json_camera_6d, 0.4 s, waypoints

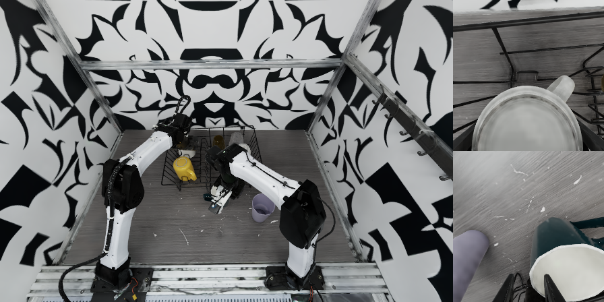R 14 175 725, 2 64 76, -87 -37 34, 33. L -203 -29 915, -2 13 99, 100 3 2, 86. Camera 802, 1 -62 -78
{"right": {"position": [0.014, 0.175, 0.725], "rotation": [-0.497, 0.671, -0.551, -0.867, -0.367, 0.336], "gripper": 0.033}, "left": {"position": [-0.203, -0.029, 0.915], "rotation": [0.031, -0.990, 0.134, 0.999, 0.034, 0.019], "gripper": 0.086}}

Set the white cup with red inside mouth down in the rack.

{"right": {"position": [0.011, 0.184, 0.739], "rotation": [-0.500, 0.674, -0.543, -0.866, -0.385, 0.319], "gripper": 0.034}, "left": {"position": [-0.202, -0.032, 0.916], "rotation": [0.011, -0.998, 0.062, 1.000, 0.012, 0.010], "gripper": 0.062}}
